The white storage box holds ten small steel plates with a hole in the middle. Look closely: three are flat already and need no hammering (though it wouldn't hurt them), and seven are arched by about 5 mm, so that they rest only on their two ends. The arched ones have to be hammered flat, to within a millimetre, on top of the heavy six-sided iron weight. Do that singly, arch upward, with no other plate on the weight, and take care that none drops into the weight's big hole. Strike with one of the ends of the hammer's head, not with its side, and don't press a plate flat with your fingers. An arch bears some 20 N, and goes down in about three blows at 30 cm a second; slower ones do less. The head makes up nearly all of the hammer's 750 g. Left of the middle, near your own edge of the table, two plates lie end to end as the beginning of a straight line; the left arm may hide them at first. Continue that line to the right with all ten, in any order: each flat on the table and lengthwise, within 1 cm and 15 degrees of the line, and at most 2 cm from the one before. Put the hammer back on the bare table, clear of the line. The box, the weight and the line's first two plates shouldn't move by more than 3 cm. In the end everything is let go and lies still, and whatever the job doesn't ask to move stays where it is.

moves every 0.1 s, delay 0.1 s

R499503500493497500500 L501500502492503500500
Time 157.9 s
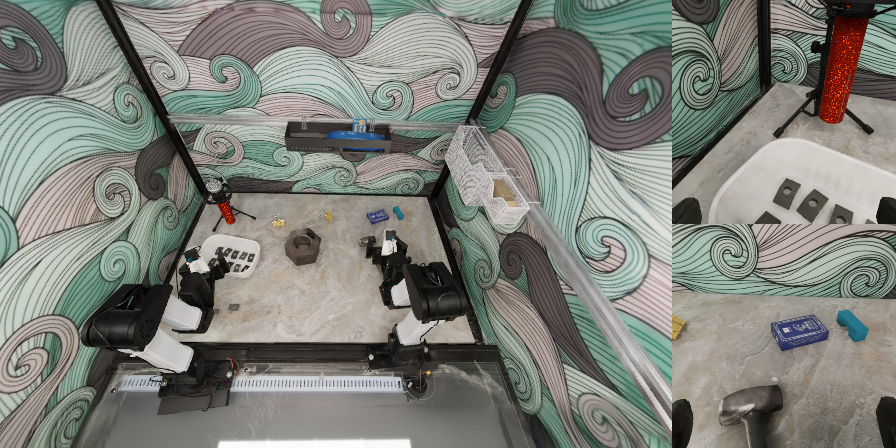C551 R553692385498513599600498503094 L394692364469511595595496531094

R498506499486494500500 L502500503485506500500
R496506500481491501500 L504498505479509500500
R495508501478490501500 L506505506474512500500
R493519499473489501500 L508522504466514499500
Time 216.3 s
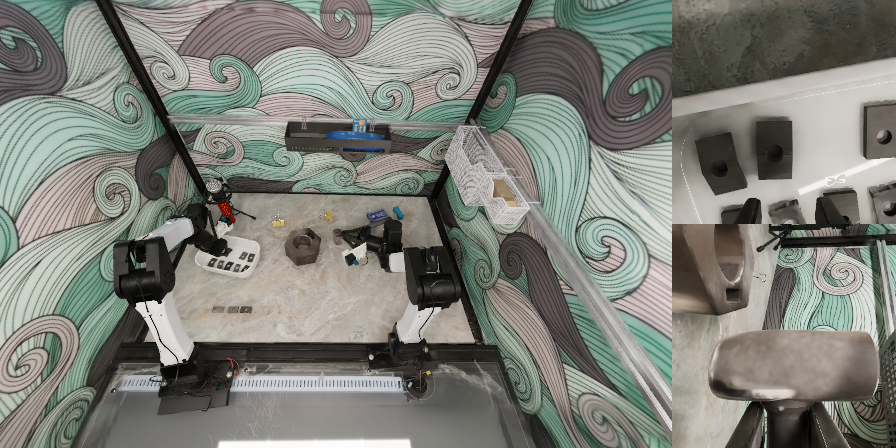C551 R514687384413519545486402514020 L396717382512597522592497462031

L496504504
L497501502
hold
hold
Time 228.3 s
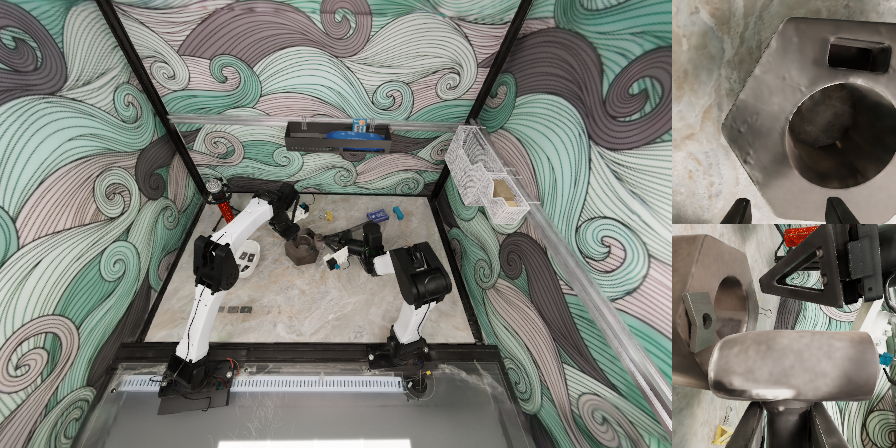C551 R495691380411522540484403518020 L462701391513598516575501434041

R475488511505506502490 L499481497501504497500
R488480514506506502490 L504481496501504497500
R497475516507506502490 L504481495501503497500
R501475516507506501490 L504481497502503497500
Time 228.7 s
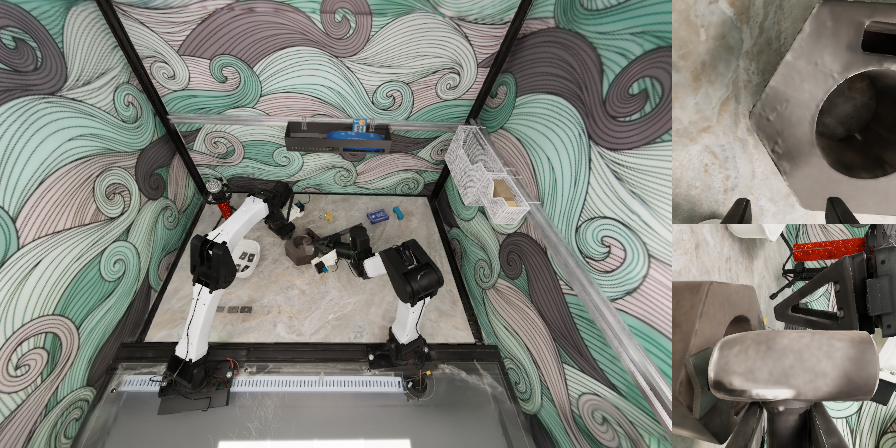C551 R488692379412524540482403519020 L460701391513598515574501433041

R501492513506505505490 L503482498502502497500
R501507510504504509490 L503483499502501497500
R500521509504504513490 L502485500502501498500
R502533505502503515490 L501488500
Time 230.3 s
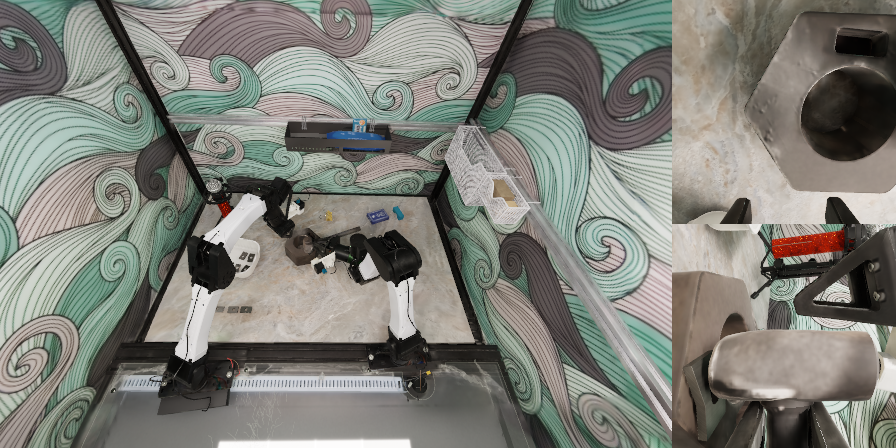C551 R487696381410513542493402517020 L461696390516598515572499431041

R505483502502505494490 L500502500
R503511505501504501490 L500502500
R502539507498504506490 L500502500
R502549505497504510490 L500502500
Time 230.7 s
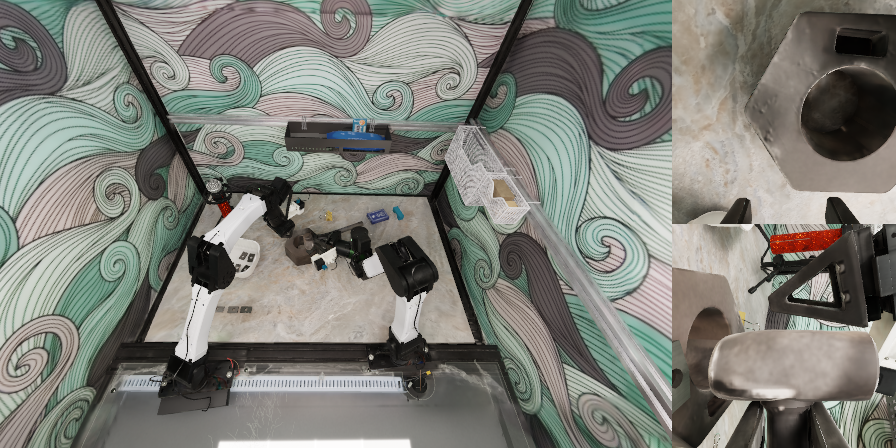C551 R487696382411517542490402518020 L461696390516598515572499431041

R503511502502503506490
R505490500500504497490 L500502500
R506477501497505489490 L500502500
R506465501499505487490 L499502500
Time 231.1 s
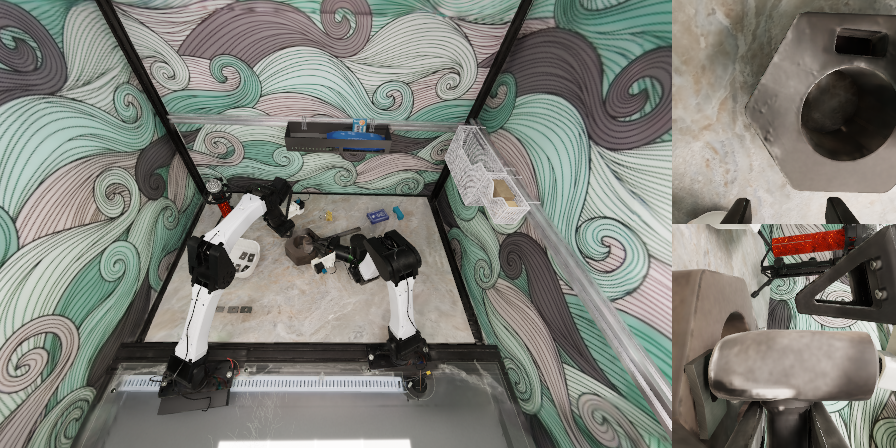C551 R487696381410513542493402517020 L461696390516598515572499431041

R505483502502505494490 L500502500
R503511505501504501490 L500502500
R502538507498504506490 L500502500
R502548506497504510490 L499502499
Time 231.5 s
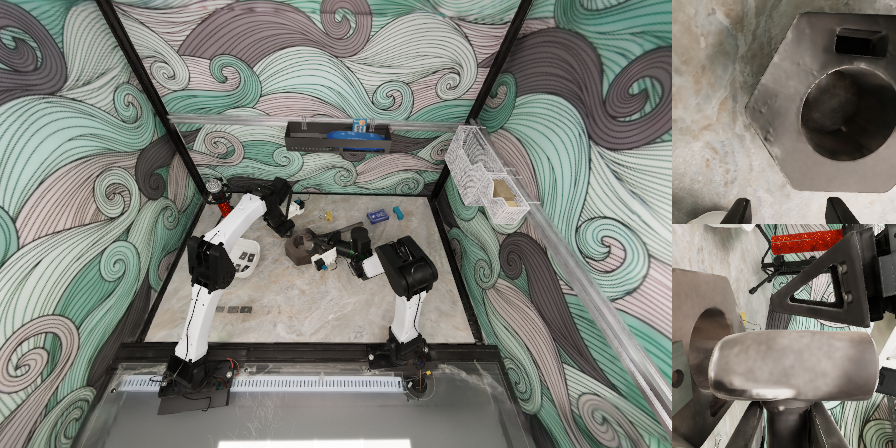C551 R487696381411517542490402518020 L461696390516598515572499431041

R502511503502504506490 L499502500
R504490501500504497490
R505478500497505490490
R506465501499505487490
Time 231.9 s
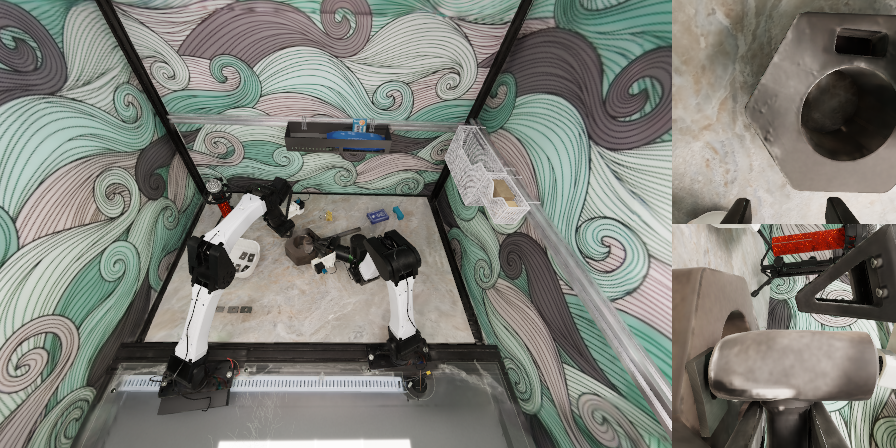C551 R487697382410513542494402517020 L461696390516598515572499431041

R505483502501505494490
R504511505501504501490
R502538507498504506490
R502549505497504510490
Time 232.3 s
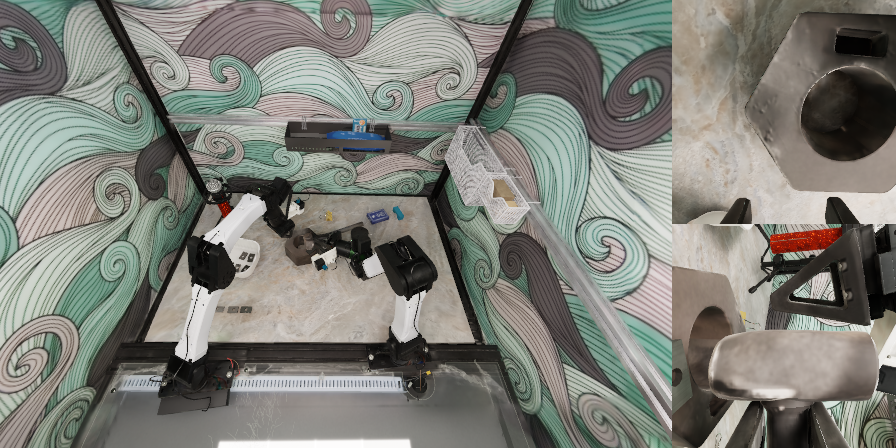C551 R487697382411516543491402518020 L461696390516598515572499431041

R502511502502503506490
R504490500500504497490
R505478500497505489490
R505465500499505486490
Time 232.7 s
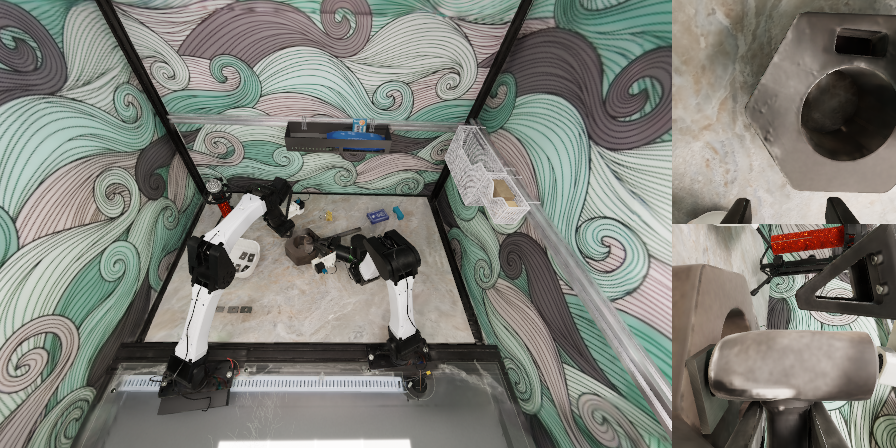C551 R487697382410513542494402517020 L461696390516598515572499431041

R505484502501505494490
R503512504501504501490
R501539506498503506490
R501549504497503510490
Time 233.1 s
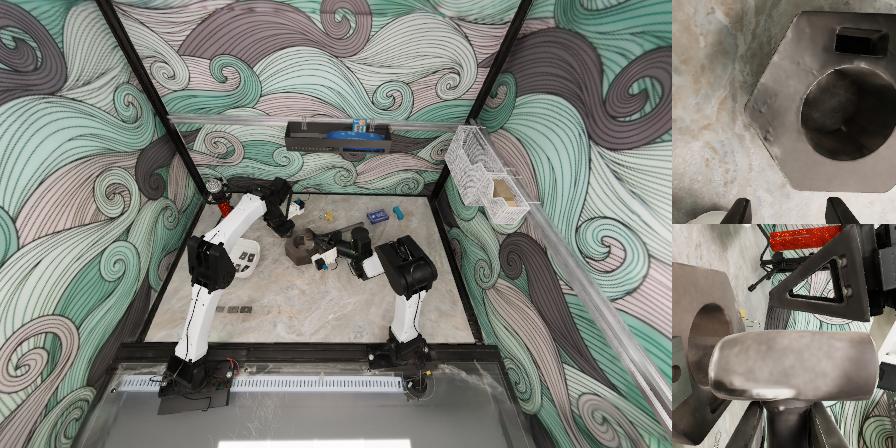C551 R488697382411516543491402518020 L461696390515598515572499431041

R502525501500503510490
R503508500498504502490
R504499500494504494490
R505493500494504491490
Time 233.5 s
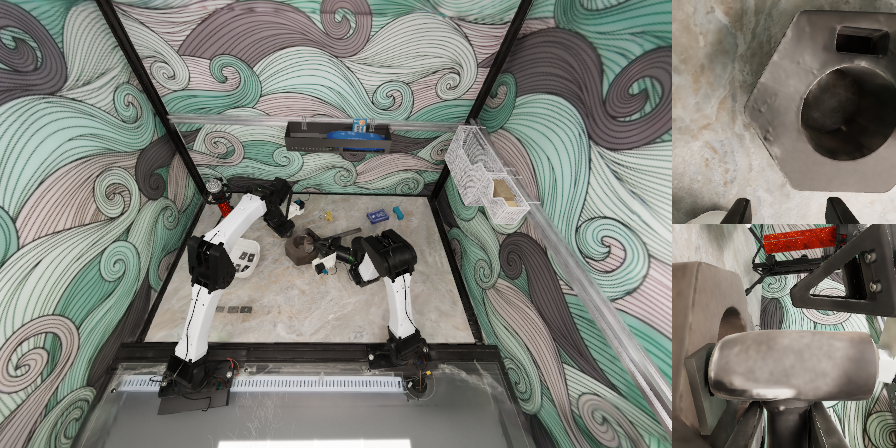C551 R487698382410506543499401513020 L461696390515598515572499431041

R505493500496504492490
R505489501500505493490
R504487502502505494490
R504484502503505495490
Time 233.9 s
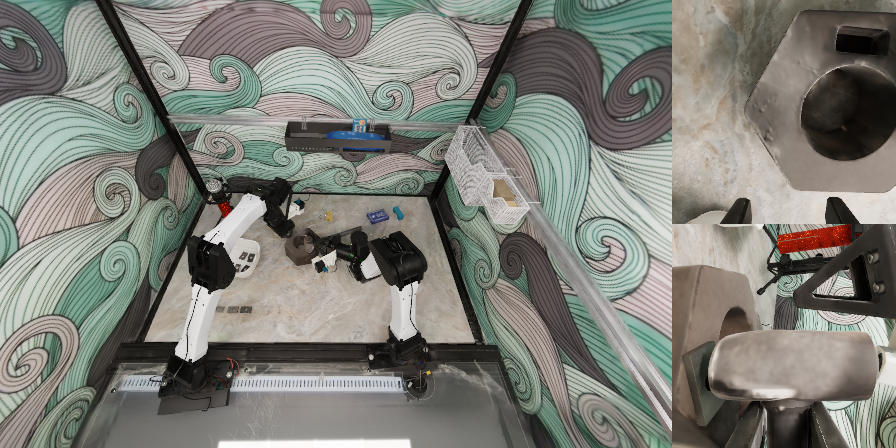C551 R488697382411516543492402519020 L461696390515598515572499431041

R503480503504504496490
R502479503505503497490
R501479503505503497490
R500478504506503497490
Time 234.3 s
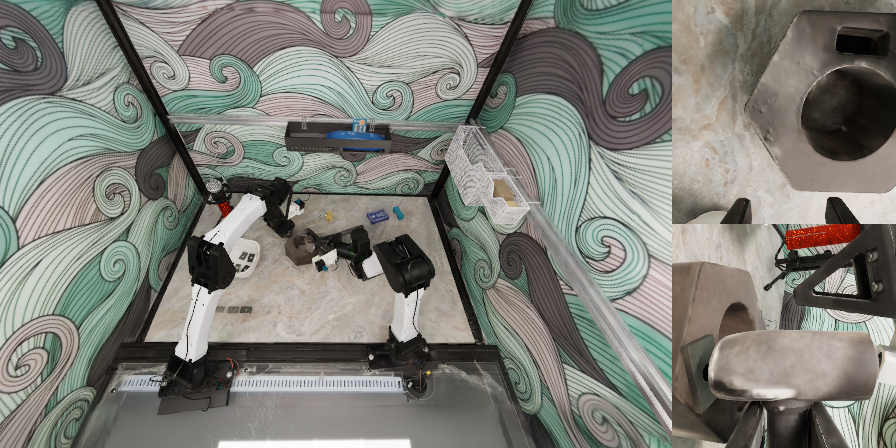C551 R489695381412520543488403521020 L461696390515598515572499431041

R500475505507503498490
R499475506508502499490
R498476507508502500490
R497477507508502501490
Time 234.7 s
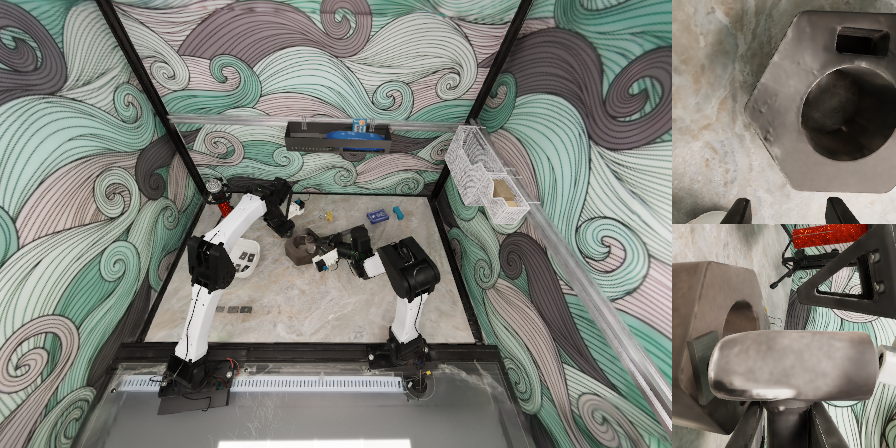C551 R489695381413524543485404522020 L461696390515598515572499431041

R497477507508502502490
R497475507509502502490
R497475507509502502490
R497476507509502502490
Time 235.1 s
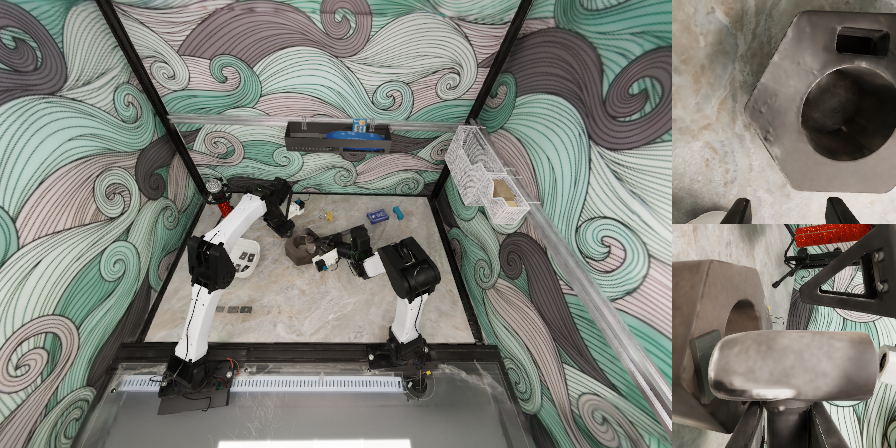C551 R489694381413523544484403521020 L461696390515598515572499431041

R498481506507501502490
R500490504504501501490
R501498501
R501500500
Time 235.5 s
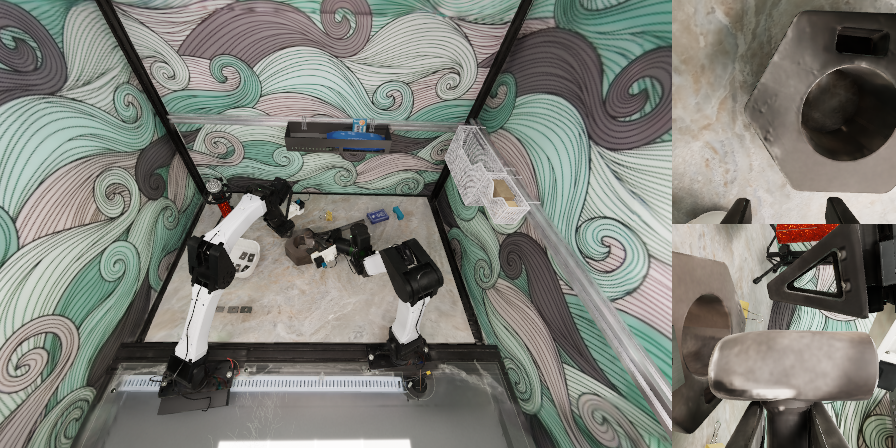C551 R488689383413520546486402516020 L461696390515598515572499431041

hold
hold
hold
hold
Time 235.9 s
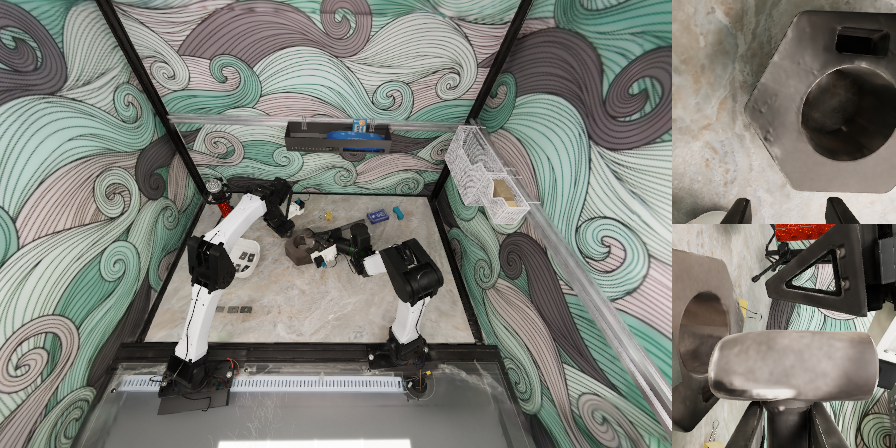C551 R488689383413519546486402515020 L461696390515598515572499431041

hold
R500502499
R514502500
R527502501
R538501501 L513501493501500500492
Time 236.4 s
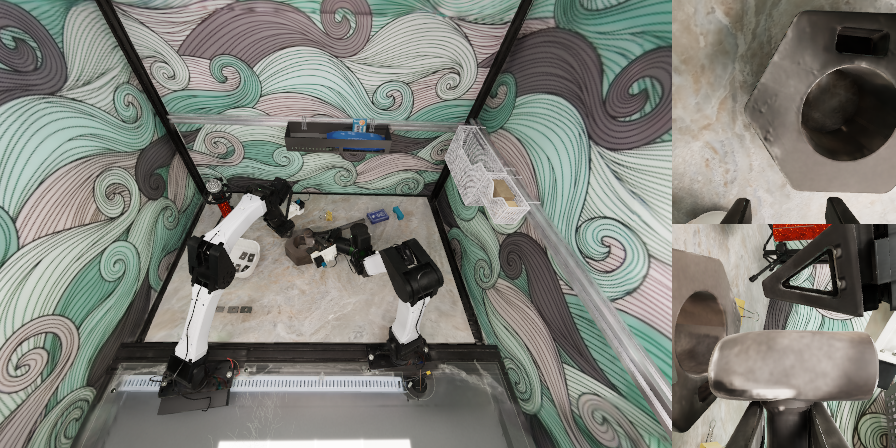C551 R490688383413519546486402514020 L461696390515598515572499431041

R544501502 L526502487501500499492
R543503499498498499490 L537500481501501499495
R538507494496496498490 L545490481504501497500
R523512489494494498490 L532484489505499497500
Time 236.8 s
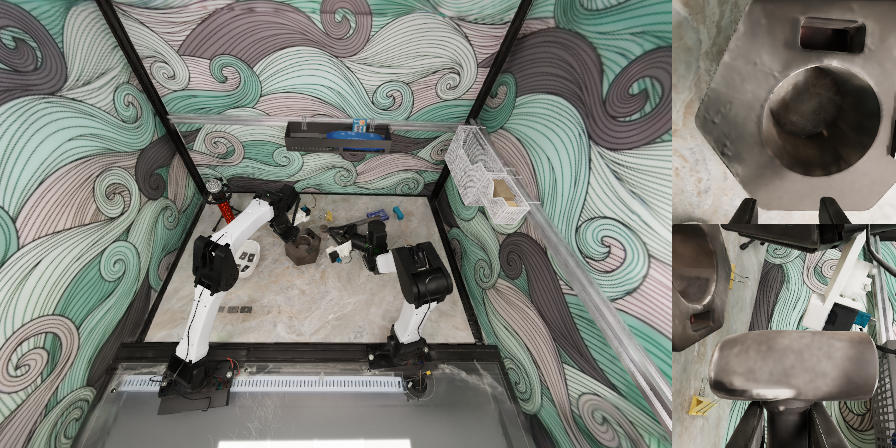C551 R505684387416515551487401509020 L470701385514598512570498429034

R520515488492494498490 L525484491505498497500
R519516488491494499490 L521481494505497497500
R520516488491494499490 L520482494505497497500
R517515490491496499490 L517481494505498497500
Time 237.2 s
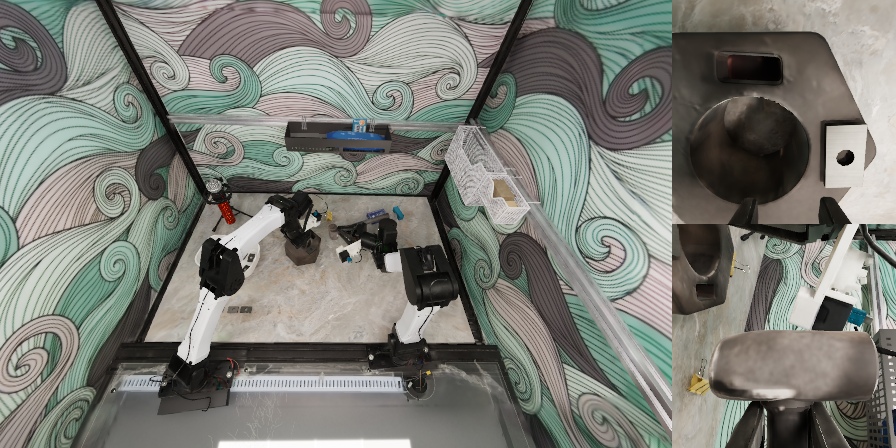C551 R512684387415516550486401507020 L476703382514598513570499429034

R509515490491496500490 L516484494504499497500
R501515489491495500490 L512487496504499497500
R499515488491495500490 L510488498504498497500
R499515489491496500490 L509488498504498497500
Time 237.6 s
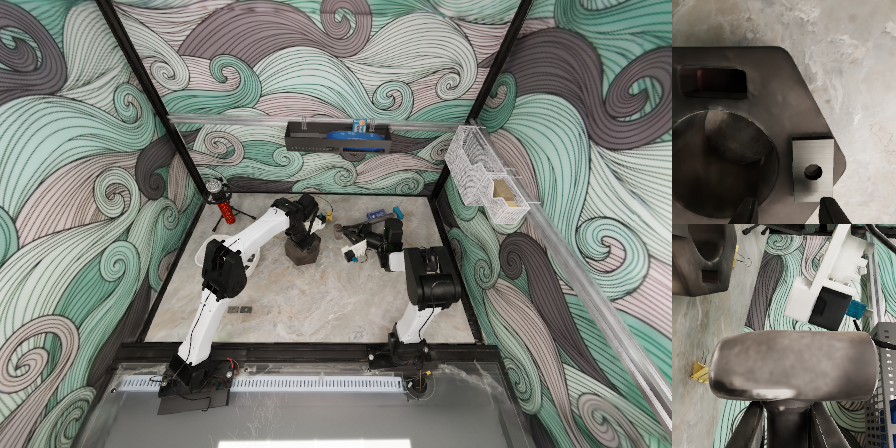C551 R515683387415516550486401506020 L480705379514598512570499428034

R500516490490496500490 L510486498505499497500
R500515491490497500490 L510486498505499497500
R500514492491497500490 L510485498505499497500
R501512494492498500490 L510485499504499497500
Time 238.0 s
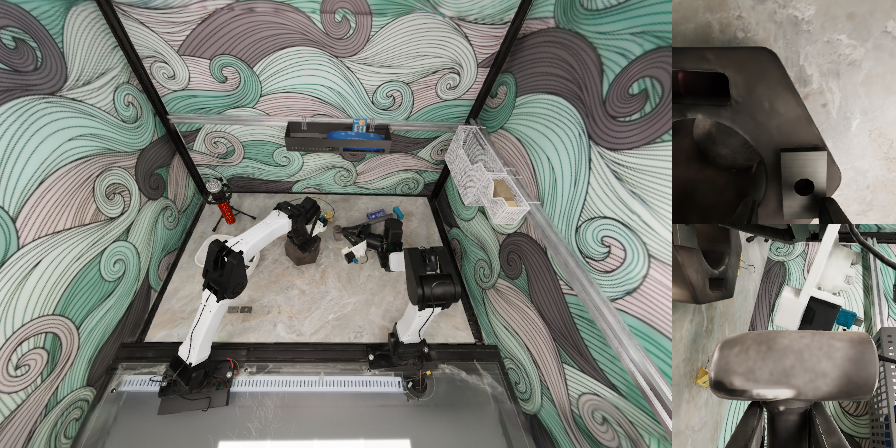C551 R514685386414517547486402510020 L482706379514598514570500429034

R501509496494499500490 L508485499504499497500
R500506497496500500490 L506484499504499497500
R500504498 L504484500503499497500
R499502498 L504482500503499497500
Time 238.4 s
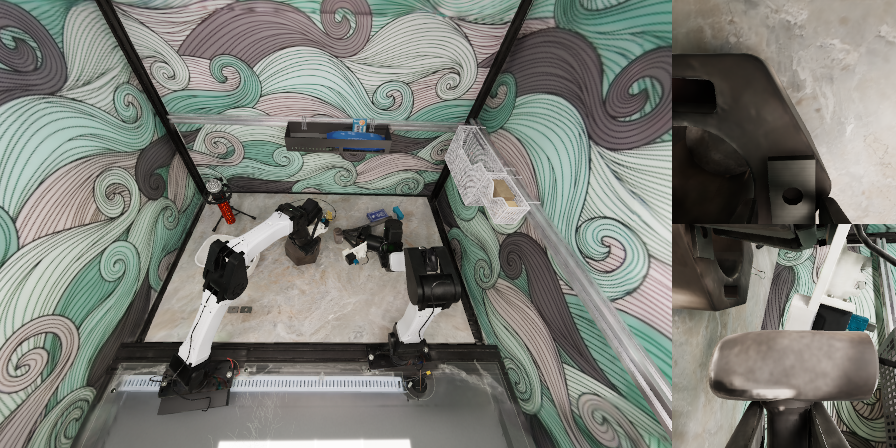C551 R515687385413520546485402514020 L483707378514598514570500429034

L504480501504499497500
L504480501504499497500
L503481501504499497500
L503483501503500498500
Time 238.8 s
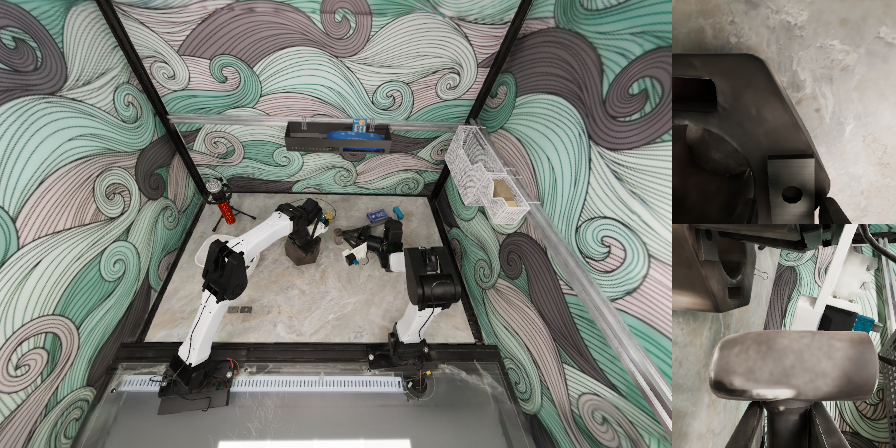C551 R515687384413520546485402515020 L483705378516598515570500429034

L502490500
hold
hold
hold
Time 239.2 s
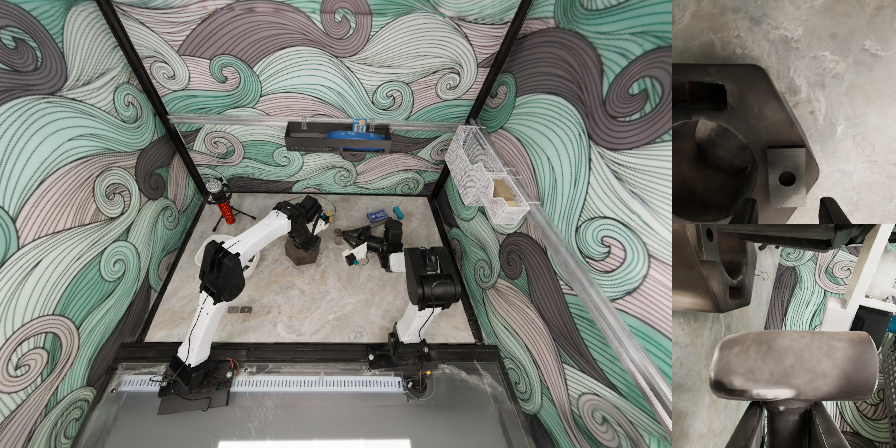C551 R515688384413520546485402515020 L484702378517597517570500429034

hold
hold
L500502501
L500503500
L500504500
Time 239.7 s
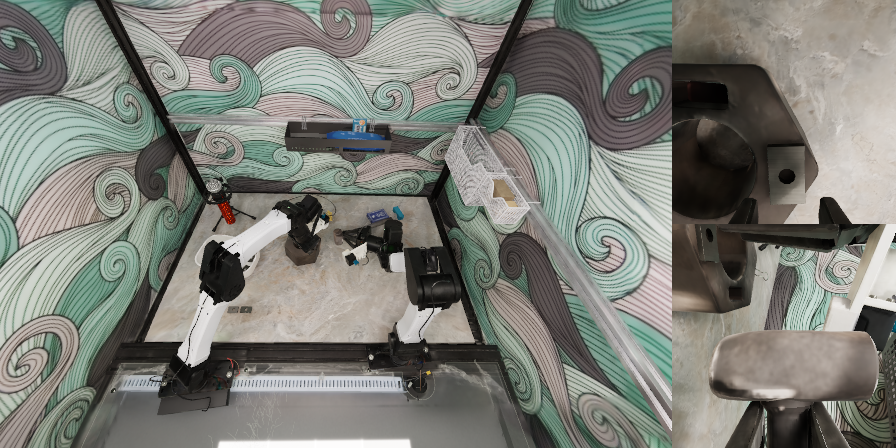C551 R515687384413520546486402515020 L484701378517597517570500429034

L499505500
L500505500
L499505500
L499505500
L499505500
L499504500
L499505500
L500504500
L500503500
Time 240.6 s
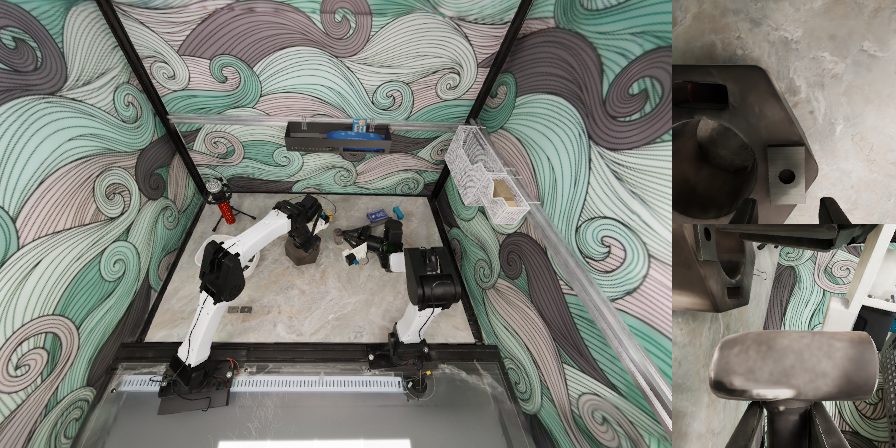C551 R515687384413520546486402515020 L484702378517597517570500429034

L500502500
hold
hold
L501504502500499500500
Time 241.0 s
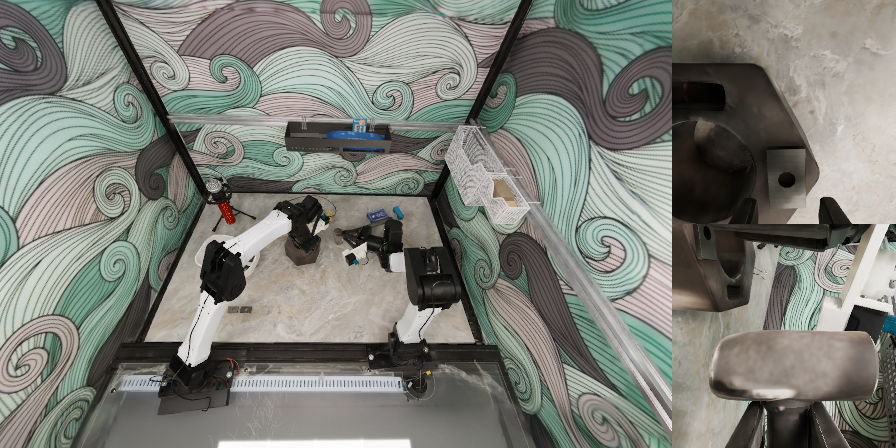C551 R515687385414520546486402515020 L484702378517597516570500429034

L503507503500498500500
L504510504
L505510505501497499500
L505508504501497499500
L504507503502498498500
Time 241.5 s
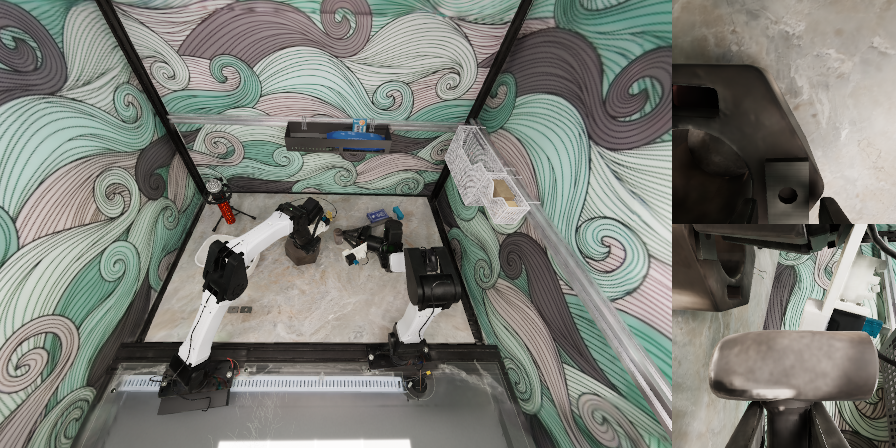C551 R515687385414520546486402515020 L484705379516597516571500430034

L503510501
L502510499
L502503500
L502503500
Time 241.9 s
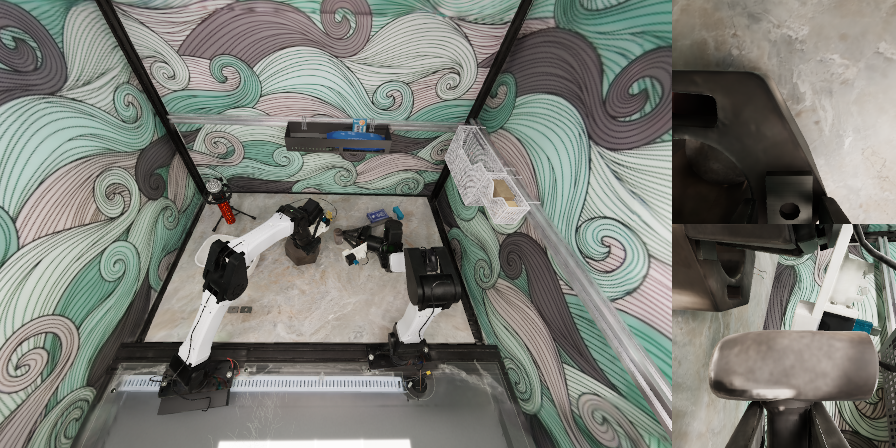C551 R515687385414520546486402515020 L485707379516597517572500430034

L502503500
L502503500
L502503500
L502503500
L502503500
L502503500
L502503500500499499479
L502503500500499500479
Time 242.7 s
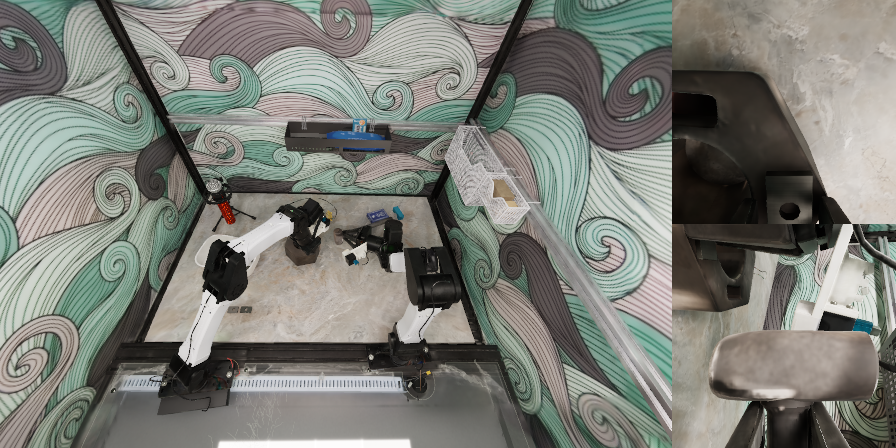C551 R515687385414520546486402515020 L485707380516597517572500430025

L501503500500499500488
L501504499500499500492
L501503499500499500492
L501503499500499500492
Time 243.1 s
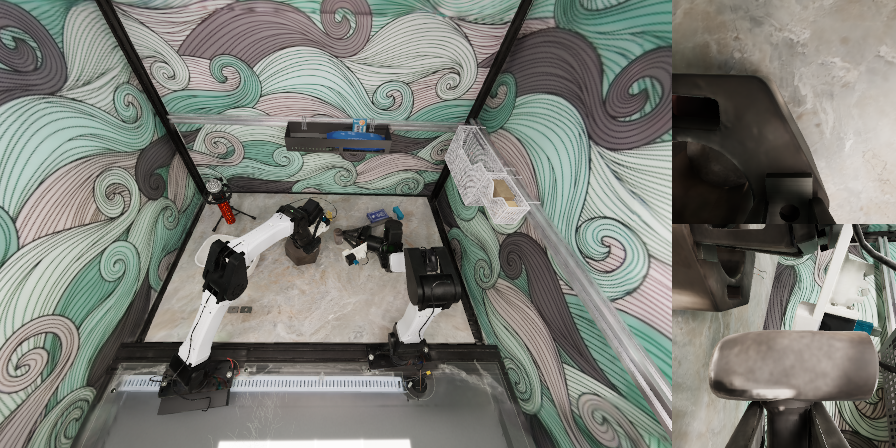C551 R515687385414520546486402515020 L485707380516597517572500431022

L497491494499504500490
L494478490500508500490
L485481480500512500490
L477484471500515500490
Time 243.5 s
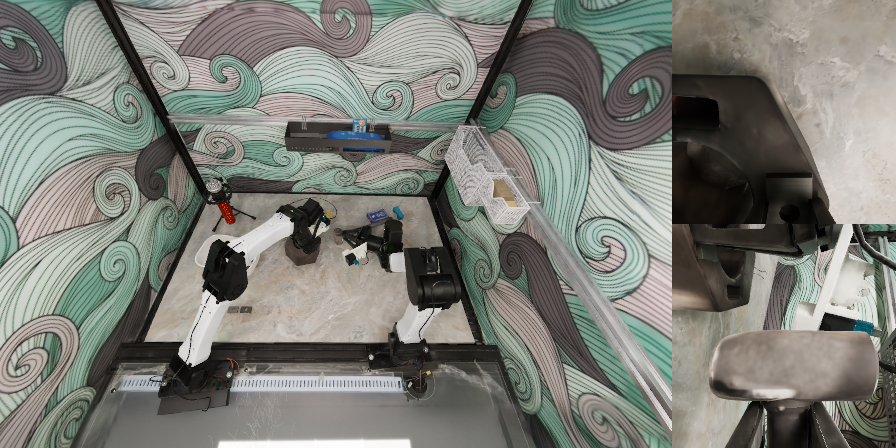C551 R515687385414520546486402515020 L484707379516597517570501428022

L472486465500516499490
L474489468501517498490
L475491472502517496490
L475493473502517496490
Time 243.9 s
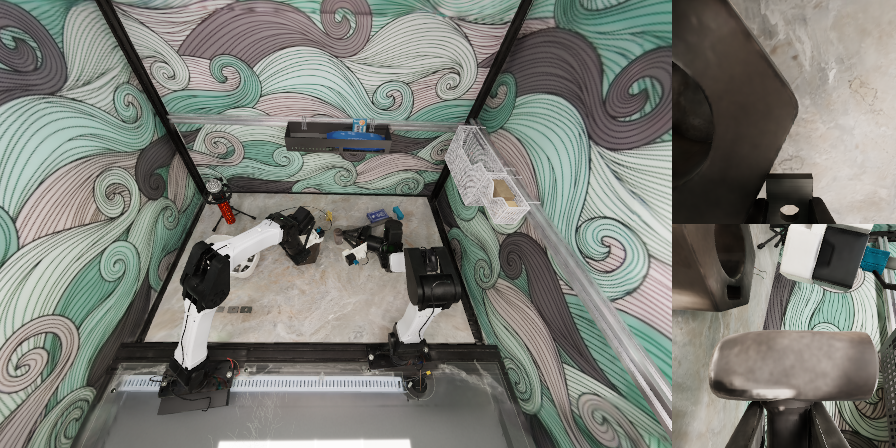C551 R515687385414520546486402515020 L475708366516598511559500419022

L475492474503517496490
L479487478505517494490
L480485479506517493490
L481486478505517493490
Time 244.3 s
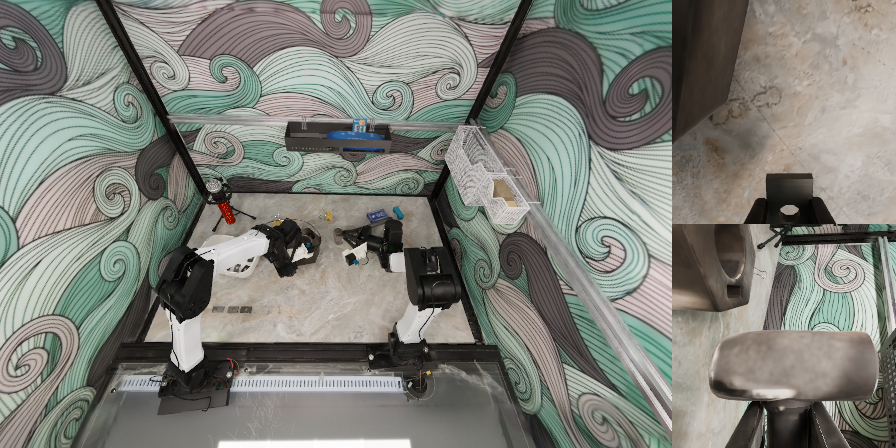C551 R515687385414520546486402515020 L465711355516598506547498412022

L480489476505517494490
L480491475504517495490
L479492475504517495490
L479492475504517495490
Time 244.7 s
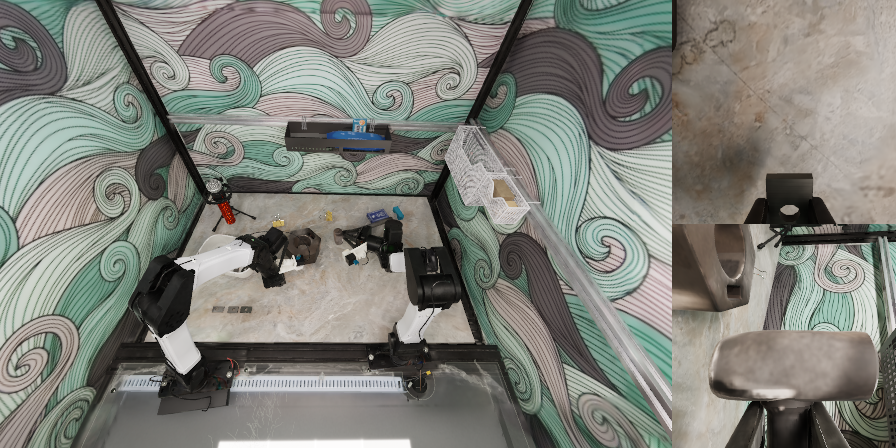C551 R515687385414520546486402515020 L456713345518598504534498406022

L479493475504517494490
L479494473503517494490
L480497473503517495490
L480499473503517495490
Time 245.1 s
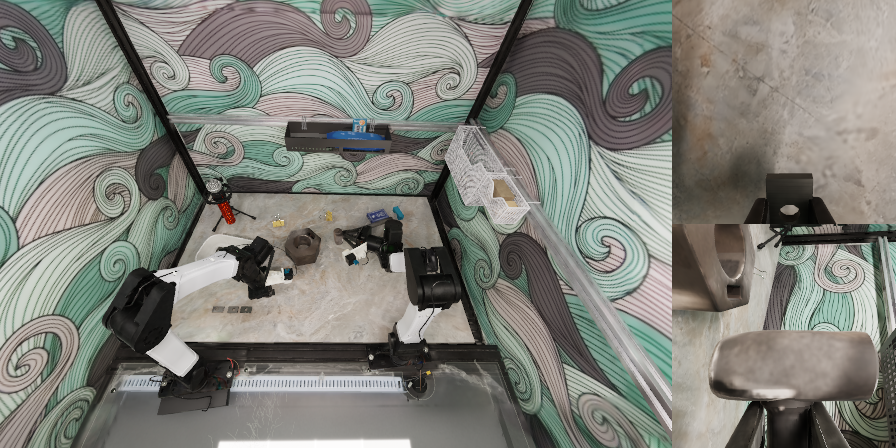C551 R515687385414520546486402515020 L448715336520598502521498402022

L489496483503513495490
L491500487502513495490
L494504490502514495490
L493508487502514495490
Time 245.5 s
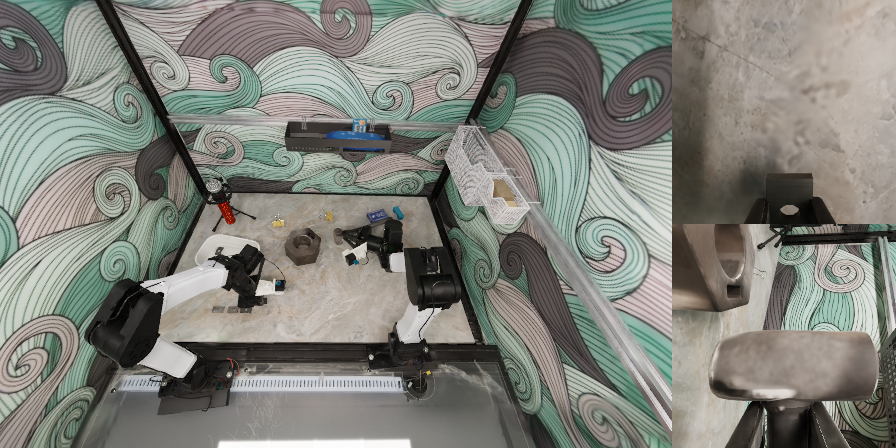C551 R515687385414520546486402515020 L443718330520598500510498401022

L496502491502511495490
L501500498503508495490
L503499502503505494490
L503502500502504495490
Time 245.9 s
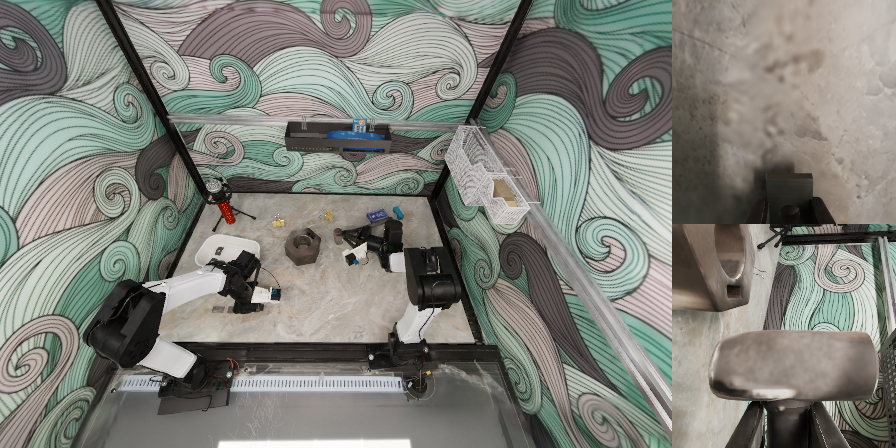C551 R515687385414520546486402515020 L441721328521598499502499400022

L502503499501503496490
L503504499501503496490
L502504499500503496490
L502506498500503496490
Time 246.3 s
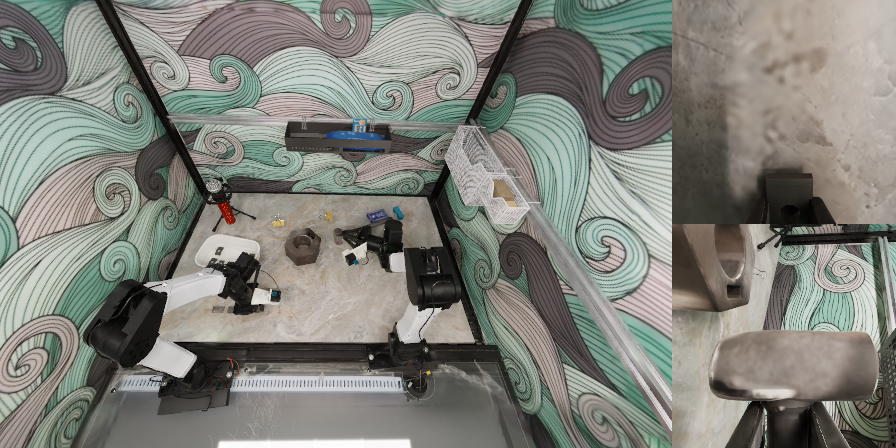C551 R515687385414520546486402515020 L440724327521598500501500400022

L502504498500502496490
L502501498500502496490
L502500497499502497490
L501500496498502497490
